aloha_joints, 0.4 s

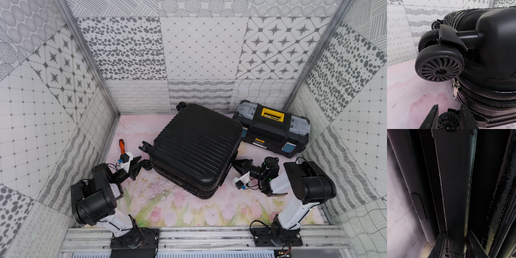R joints 2 101 17 63 -50 -107, 319 -160 76, 56 79 -25, 16 20 97, 23. L joints 30 93 18 53 70 22, 321 312 119, 76 -64 -12, -65 -76 -2, 24. Camera -104 58 895, 62 -1 -78, -1 -100 0
[0.527, 1.617, 0.322, 0.931, 1.223, 0.390, 0.26, 0.039, 1.768, 0.304, 1.093, -0.881, -1.865, 0.24]

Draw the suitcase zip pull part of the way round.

[0.518, 1.634, 0.297, 0.945, 1.223, 0.386, 0.27, 0.057, 1.772, 0.324, 1.078, -0.853, -1.862, 0.00]
